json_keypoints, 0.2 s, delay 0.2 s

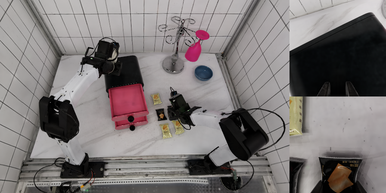R 297 -161 14, 51 10 -85, 19 -98 0, 39. L 469 149 201, 60 -19 -78, -31 -95 0, 22. Camera -109 22 884, 50 -2 -86, -3 -100 1
{"right": {"points": [236.1, -172.7, 116.6, 291.8, -131.6, 14.2, 302.9, -189.8, 14.0]}, "left": {"points": [397.3, 172.0, 293.8, 462.5, 128.5, 200.5, 475.6, 168.8, 200.5]}}

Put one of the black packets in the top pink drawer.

{"right": {"points": [234.3, -167.5, 151.3, 289.7, -127.9, 48.5, 300.3, -183.9, 48.4]}, "left": {"points": [397.7, 170.9, 275.9, 457.2, 129.5, 178.0, 470.2, 169.1, 178.0]}}
